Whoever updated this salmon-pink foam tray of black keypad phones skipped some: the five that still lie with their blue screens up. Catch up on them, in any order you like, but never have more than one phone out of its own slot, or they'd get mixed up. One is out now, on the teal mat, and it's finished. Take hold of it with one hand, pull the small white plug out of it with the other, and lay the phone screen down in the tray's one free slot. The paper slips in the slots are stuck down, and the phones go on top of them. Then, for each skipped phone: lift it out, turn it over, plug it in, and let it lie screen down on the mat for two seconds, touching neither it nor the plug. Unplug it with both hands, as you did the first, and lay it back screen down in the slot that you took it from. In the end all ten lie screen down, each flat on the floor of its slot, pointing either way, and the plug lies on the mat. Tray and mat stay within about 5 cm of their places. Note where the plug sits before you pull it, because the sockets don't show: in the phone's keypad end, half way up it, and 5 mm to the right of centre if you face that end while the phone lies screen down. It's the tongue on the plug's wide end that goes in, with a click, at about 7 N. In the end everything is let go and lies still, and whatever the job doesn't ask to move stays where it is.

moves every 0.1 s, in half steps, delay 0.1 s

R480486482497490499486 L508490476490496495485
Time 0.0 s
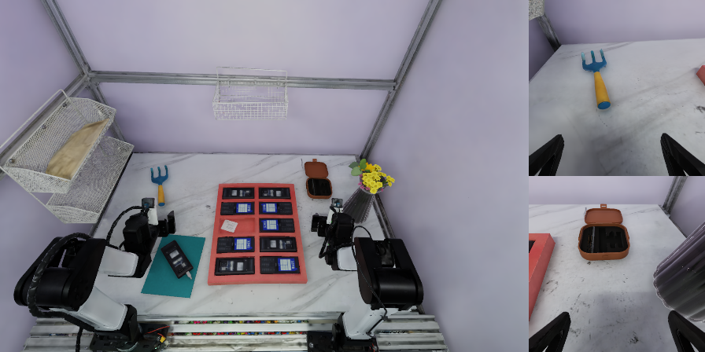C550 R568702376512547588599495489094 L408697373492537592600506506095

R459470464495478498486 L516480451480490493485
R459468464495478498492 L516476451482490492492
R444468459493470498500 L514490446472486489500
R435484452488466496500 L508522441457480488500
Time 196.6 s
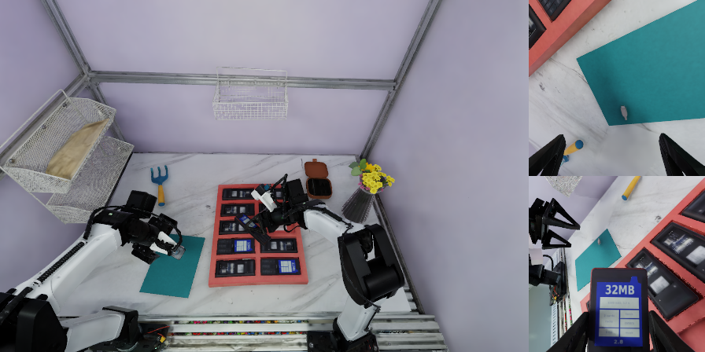C550 R491683355413550504539561569055 L427690340520594528456534417091

R444424487467512542490 L573438483542510458500
R443420485467510542490 L573436483544510458500
R443418485466508541490 L573434483544510458500
R445414484466504541490 L571432484544508458500
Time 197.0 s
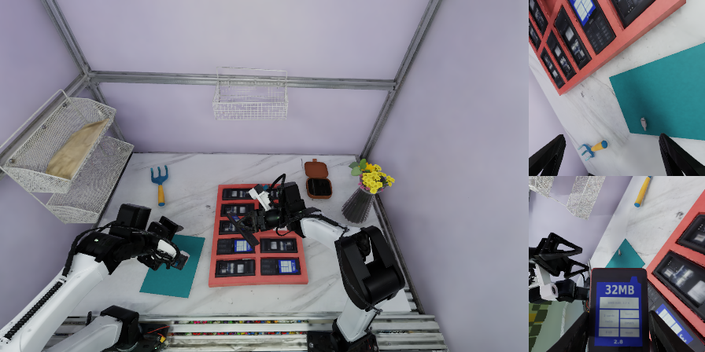C550 R484678352406535502532581549055 L436681336536581546459558430091

R445414484465502539490 L570428487544508458500
R446416482465498537490 L569426489544508458500
R446420482462496536490 L567424490546506457500
R448426481461494532490 L563420491546504459500
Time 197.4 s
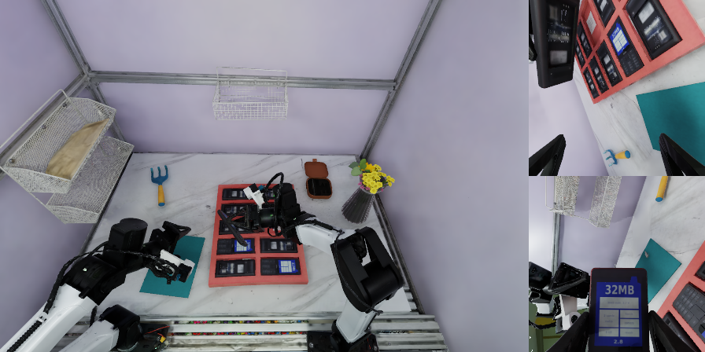C550 R476670348402520497518594528055 L446672331553563558466578447091

R448438481457492529490 L557416493548502458500
R448444481454490526490 L555412498548500458500
R450444480456488525490 L551412500548498456500
R452440482460488524490 L548416509544496458500
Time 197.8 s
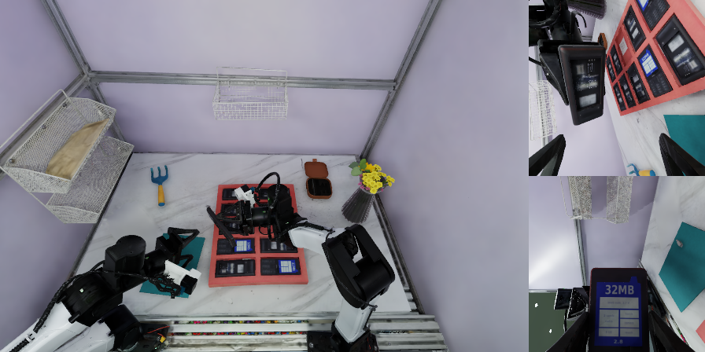C550 R469663344401507489506600504055 L457664326566541563475591466091

R456436485465488522490 L545418517541494461500
R467442493481494518490 L539430530532492466500
R478450500495498515490 L537444535524492472500
R487462505505502513490 L525456533517492477500
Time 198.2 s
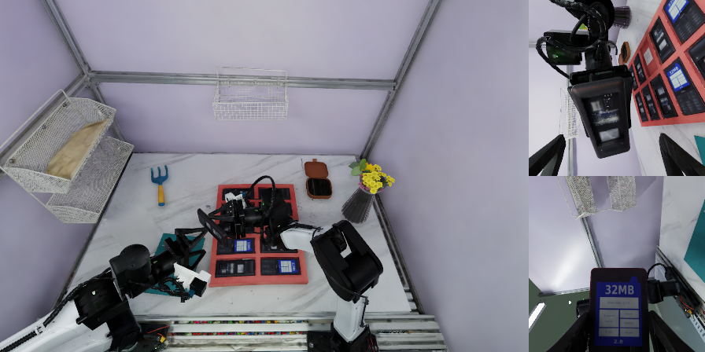C550 R464659341402498482501598482055 L465658327571525566485597480091

R488468509509504512490 L519462527514494480500
R488472509511504511490 L517462522512496481500
R488476509512504508490 L516466520511498483500
R489480506512504508490 L515470518511498483500
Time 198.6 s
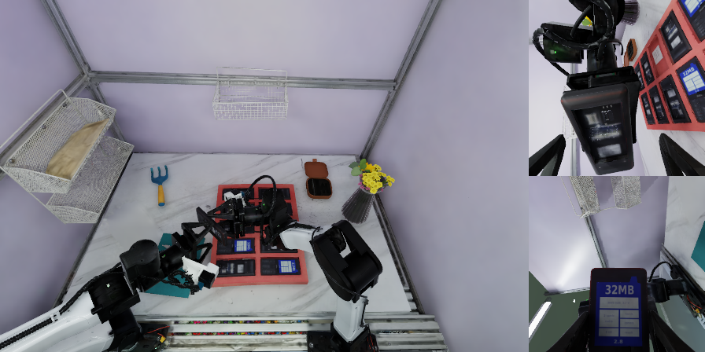C550 R464657341402496482499598481055 L468658331570522568487598482091

R493488505508504505490 L511466511511498483500
R496494506505504502490 L511462511511498483500
R498500507 L509464512509498484500
R500500504 L512466515509498484500
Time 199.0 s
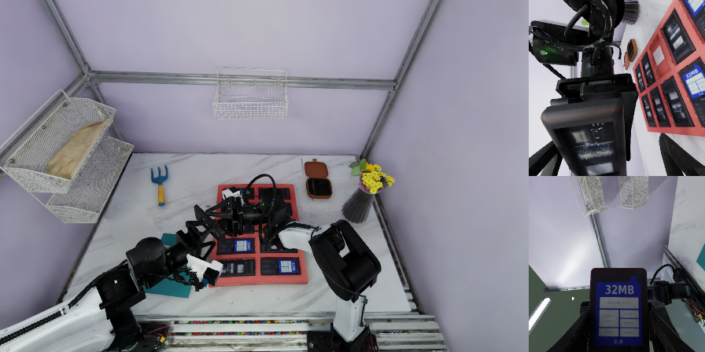C550 R463655341402494482496599484055 L470658333570521568488598482091

L509466512509498484500
L507464508510498486500
L502464506510498486500
L501468504508498486500
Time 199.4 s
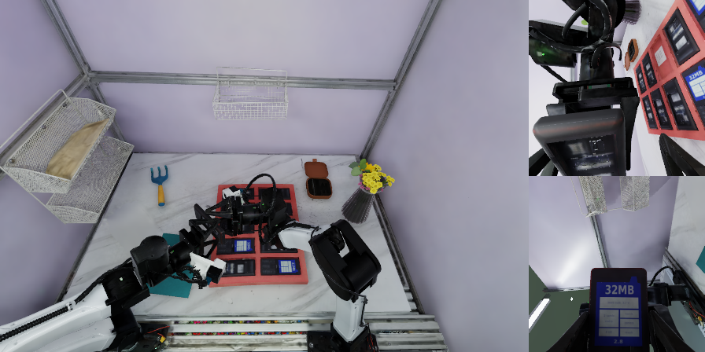C550 R462655342402494483496599486055 L471659334570521568488598483092

L499468503508498486500
L501466502508500486460
L501470502506500487460
L500480500503500492467
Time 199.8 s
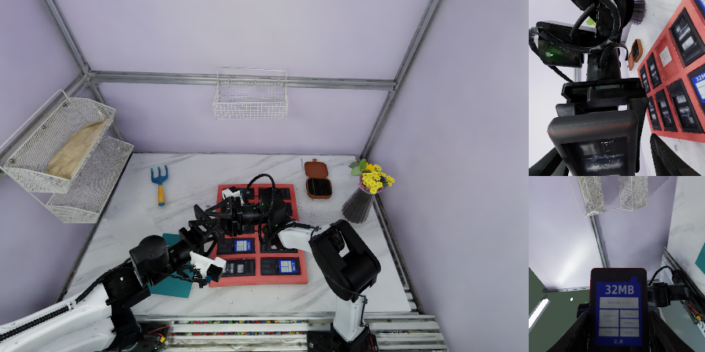C550 R462655341402494482497599485055 L472656335570517569491598485065

R503496501 L498498501499500498484
R503496501 L498498501499500498485
R502496499 L498498501499500498485
R502496499
R502496499
R502496499
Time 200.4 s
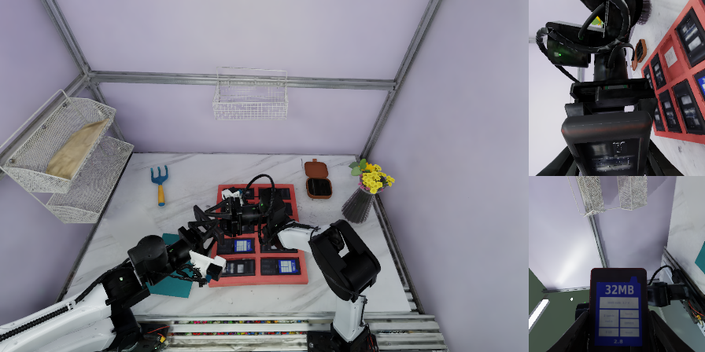C550 R462656341402494482497599485055 L472655335570515569493599486056

R502496499
R502496499
R502496499
R502496499
R502496499
R502496499
R502496499
R502496499
R502496499
R502496499
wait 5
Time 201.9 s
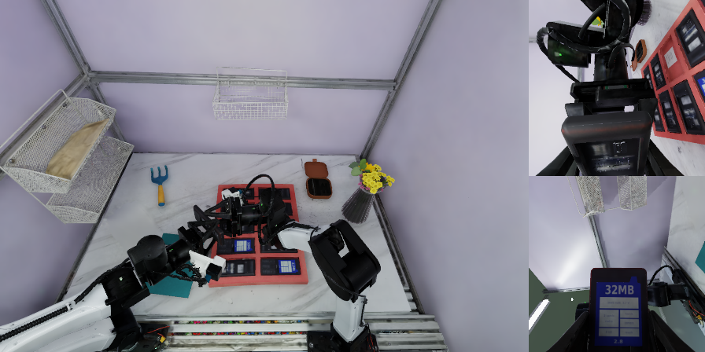C550 R462656341402494482497599484055 L472655335571515569493599485056

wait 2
R502498499501500502527
R502498499501500502527
R500500500500500500519
R497510497 L504506499
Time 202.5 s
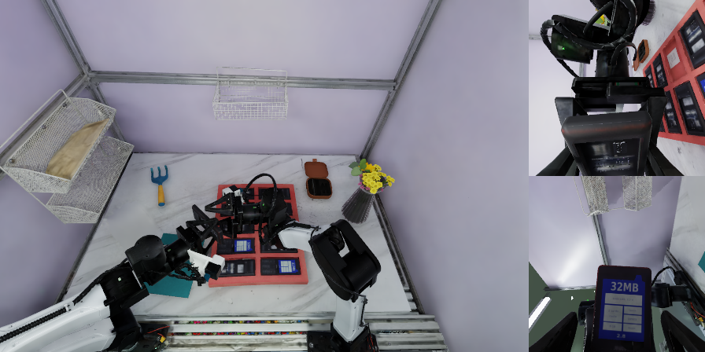C550 R463654342402492483495599487080 L471654335570514570496599484056

R496514495494498496500 L504508499502502506490
R496514495494498496500 L504508499502502506490
R497512497494498496500 L504508499502500506490
R497512499496500495500 L504508499502500506490
R508512510 L495504493
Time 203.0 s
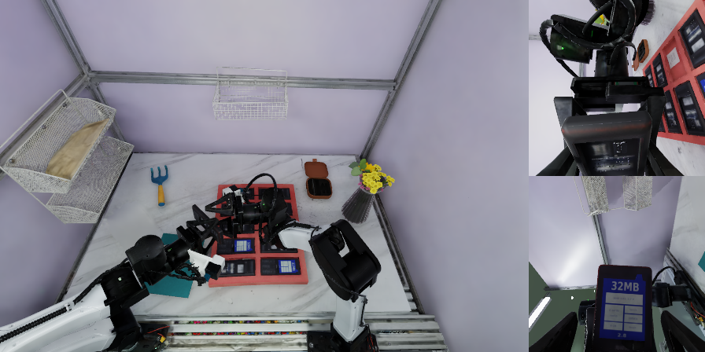C550 R463654342402493483495599486080 L471654335570514570495599485056

R518510519 L488502485
R527512520506500498500 L475508479496500506490
R534518521510502498500 L467516476489500511490
R532528505522504496500 L459538481478500521490
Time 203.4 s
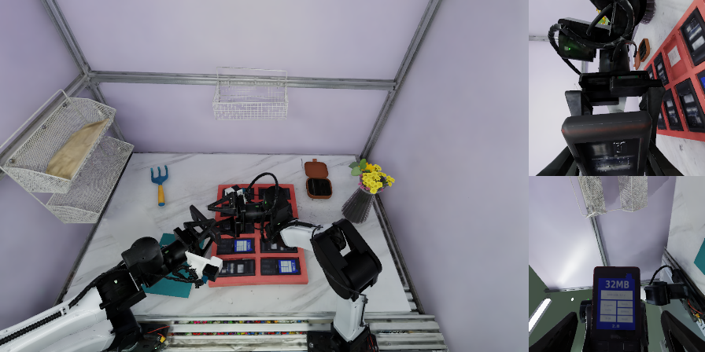C550 R465655344402494483497599485080 L469653333570513570495599486056

R528538489529504493500 L454556485468500529490
R525544471539504490500 L448564492460500536490
R523540466547506489500 L448562486457502538490
R523544466552506485500 L450566480455504538490
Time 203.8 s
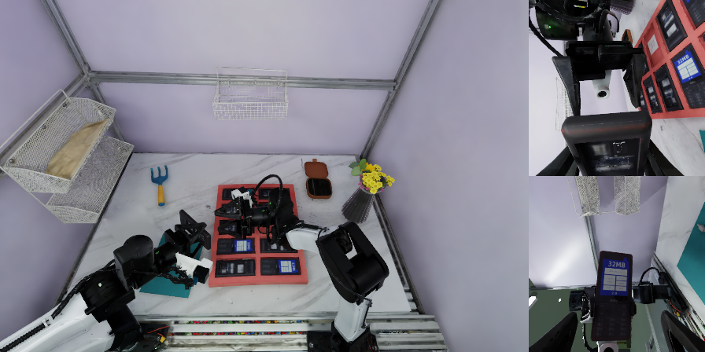C550 R469660342401500484500600497080 L461659333565529570484595475056

R521550466553506482500 L450576476451506540490
R518558468554506478500 L450582474449506541490
R520564467553506476500 L447580473446506539490
R516566464552504474500 L446572471448506539490
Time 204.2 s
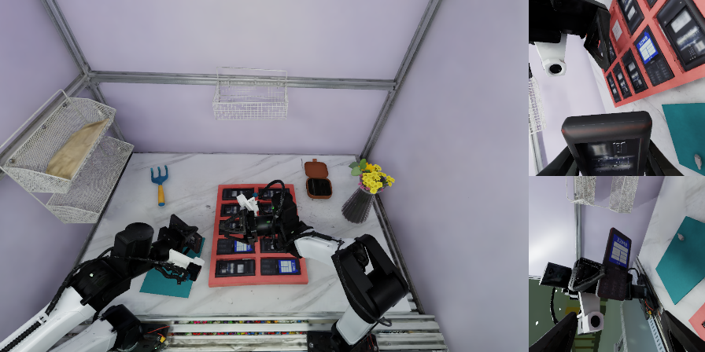C550 R474664336401510489508597522080 L452668334554555563468584455056

R518564463553502471500 L447566469450508536490
R518562463553500469500 L447564469451508535490
R519560465553500469500 L447562467451508535490
R519562465552498468500 L447560467451506535490
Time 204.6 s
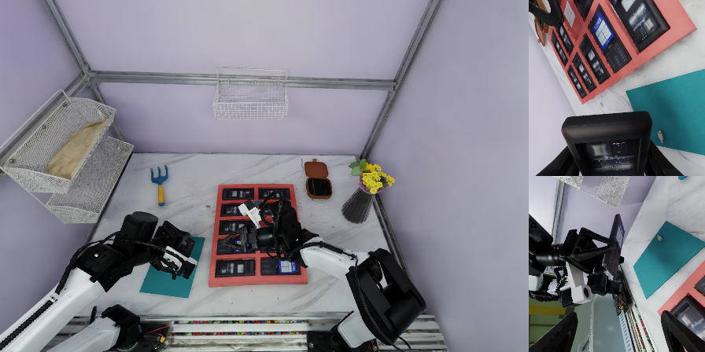C550 R476671330403524494519587545080 L443679333540577549454563438056

R520564467549496466500 L445556467451506535490
R520562469549494466500 L441556469451504535490
R521560471549494466500 L437554470454502537490
R523558470549492465500 L436552471454500537490
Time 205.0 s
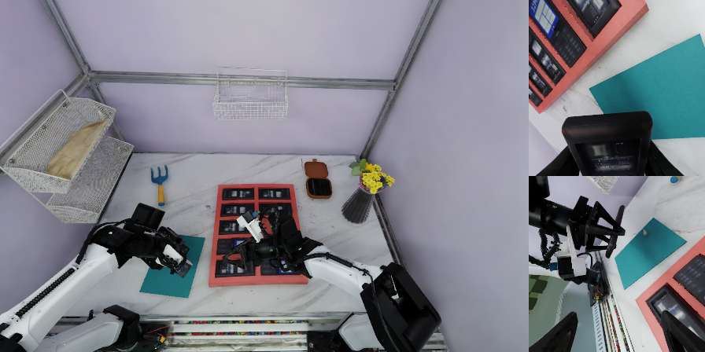C550 R479677324408538500529570565080 L435689332525592528445538426056

R523556470549490465500 L435550469453500539490
R524554472548488463500 L438544472456500536490
R524556472546488463500 L442538471458500535490
R524556474545486462500 L457522471468478523490
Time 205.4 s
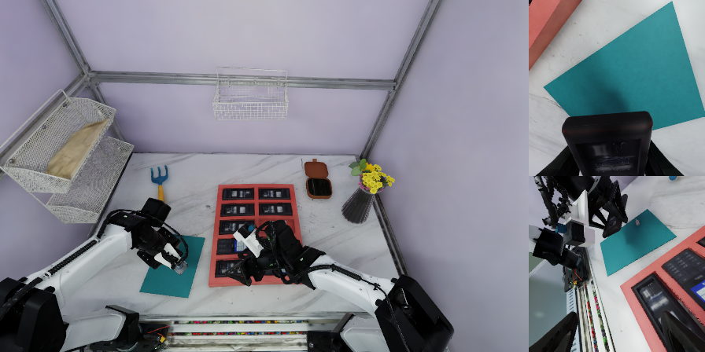C550 R481683319414551506533548581080 L427698332508599510441513420056

R526556473543486462500 L472506472477456513490
R525554476543484462500 L481494473485414506490
R525552476543484462500 L488492473485380501490
R525548480540484466500 L488492475485356499490
